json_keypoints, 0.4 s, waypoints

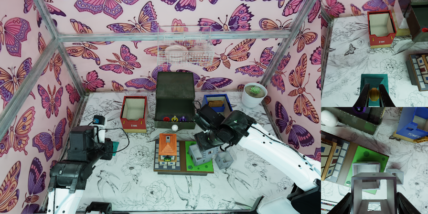R 248 -111 242, 39 1 -92, 31 -94 12, 65. L 233 281 274, 74 -9 -66, -13 -99 -1, 13. Camera -123 71 906, 64 0 -77, -1 -100 -1
{"right": {"points": [201.3, -112.8, 353.0, 234.9, -70.8, 237.5, 261.1, -151.4, 247.4]}, "left": {"points": [143.5, 292.2, 353.9, 230.6, 264.8, 274.3, 234.9, 297.4, 274.6]}}

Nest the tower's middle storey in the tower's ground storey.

{"right": {"points": [200.6, -98.5, 333.3, 237.2, -60.6, 218.4, 261.1, -135.5, 228.7]}, "left": {"points": [143.6, 292.2, 353.8, 231.0, 267.8, 274.1, 234.6, 294.4, 274.4]}}
